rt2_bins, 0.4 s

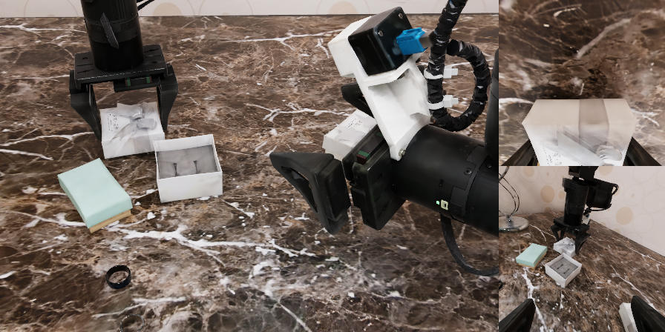R 205 -52 141, 72 68 -18, 70 -68 21, 95. L 373 157 26, -2 0 -100, 25 -97 -1, 76. Camera -146 9 397, 76 0 -65, 0 -100 -1

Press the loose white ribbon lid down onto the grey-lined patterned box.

0 128 128 128 128 128 128 1 124 90 167 144 113 124 63
